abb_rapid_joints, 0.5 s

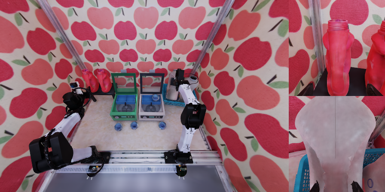R joints -2 118 111 -29 10 6, 589 -356 239, 78 -20 -59, -24 -97 1, 42. L joints 19 79 49 29 9 0, 438 427 306, 98 18 -2, 18 -98 0, 68. Camera -52 -55 797, 64 0 -77, 0 -100 0
T_ROB_R: MoveAbsJ [-2.5,118.3,111.3,-29.2,9.6,6.1], vmax, fine, tool0;
T_ROB_R: g_MoveTo 42.3;
T_ROB_L: MoveAbsJ [19.4,78.6,48.8,29.1,8.6,-0.3], vmax, fine, tool0;
T_ROB_L: g_MoveTo 68.1;

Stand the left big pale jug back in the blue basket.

T_ROB_R: MoveAbsJ [-1.6,104.9,88.8,-1.8,10.5,4.1], vmax, fine, tool0;
T_ROB_R: g_MoveTo 0.0;
T_ROB_L: MoveAbsJ [19.4,78.6,48.8,29.0,8.6,-0.3], vmax, fine, tool0;
